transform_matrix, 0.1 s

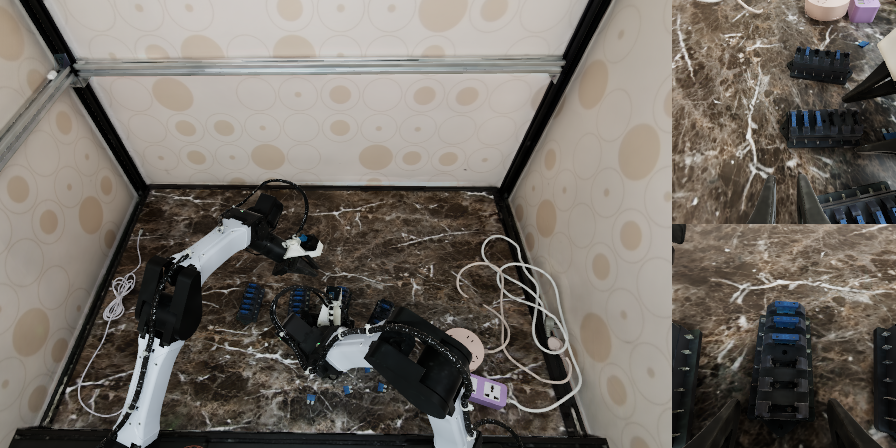R 313 -74 25, 75 -19 -64, -22 -97 4, 64. L 421 -22 82, -18 -78 -60, -96 26 -4, 15. Camera -100 -74 929, 62 -1 -79, -2 -100 -1
right matrix: 0.627 -0.220 0.747 0.313 -0.110 -0.975 -0.194 -0.074 0.771 0.039 -0.635 0.025; gripper: 0.064
left matrix: -0.191 -0.964 -0.182 0.421 -0.574 0.261 -0.776 -0.022 0.796 -0.044 -0.603 0.082; gripper: 0.015

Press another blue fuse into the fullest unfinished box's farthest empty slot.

right gripper: 0.065
left matrix: -0.205 -0.964 -0.172 0.422 -0.570 0.260 -0.779 -0.023 0.796 -0.062 -0.603 0.086; gripper: 0.016
